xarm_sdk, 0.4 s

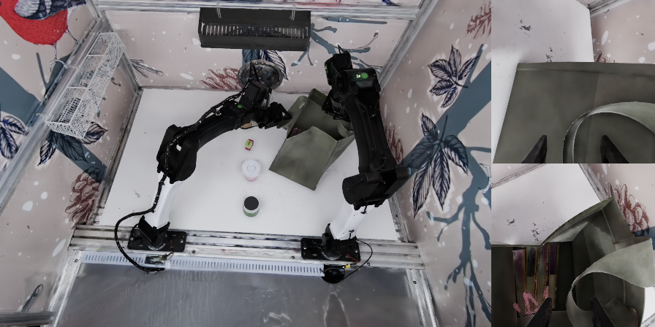R 373 -302 301, 39 -33 -86, -51 -86 9, 36. L 443 -132 174, 28 -79 -54, -14 -59 79, 49. Camera -190 -19 944, 49 3 -87, 5 -100 0
right.set_servo_cartesian([373.1, -302.2, 301.4, 173.8, -30.1, -27.5])
right.set_gripper_position(326)
left.set_servo_cartesian([443.0, -131.5, 174.3, 124.4, -15.9, 8.7])
left.set_gripper_position(439)

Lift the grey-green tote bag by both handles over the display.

right.set_servo_cartesian([379.3, -306.3, 283.8, 174.9, -29.2, -27.5])
right.set_gripper_position(280)
left.set_servo_cartesian([450.3, -143.5, 168.2, 124.3, -16.9, 9.6])
left.set_gripper_position(392)
